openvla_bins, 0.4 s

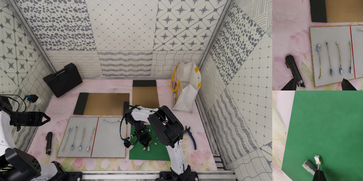R 59 326 859, 28 87 40, -37 -29 88, 1. L -480 150 739, 25 22 94, 97 -5 -24, 63. Camera 896, 0 -63 -77

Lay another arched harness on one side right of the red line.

129 105 99 156 110 145 0 128 128 128 128 128 128 168
